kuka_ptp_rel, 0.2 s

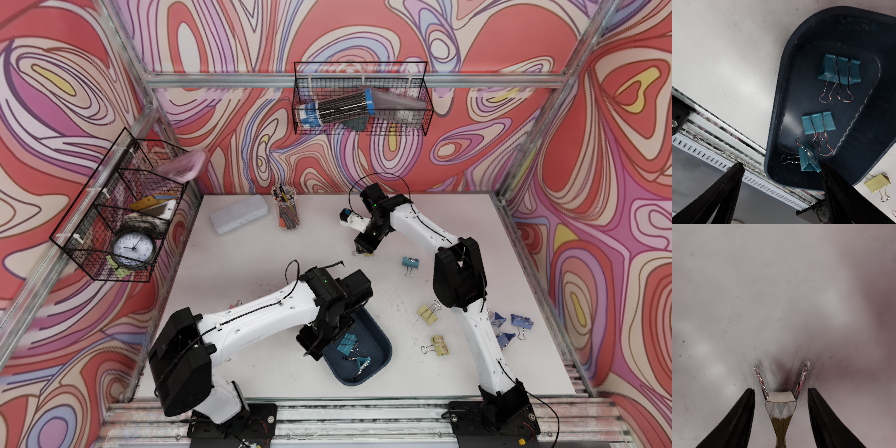R joints 27 143 128 -58 -10 -30, 482 -29 44, 19 27 -94, 85 -53 2, 47. L joints -56 88 71 -73 0 -100, 145 85 123, -1 1 -100, 70 -72 -1, 69. Camera -124 63 884, 64 0 -77, -1 -100 0

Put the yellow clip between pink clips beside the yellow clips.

R: PTP_REL {A1 0.01, A2 -0.17, A3 -0.25, A4 0.10, A5 0.01, A6 0.02}
R: GRIP(46.9)
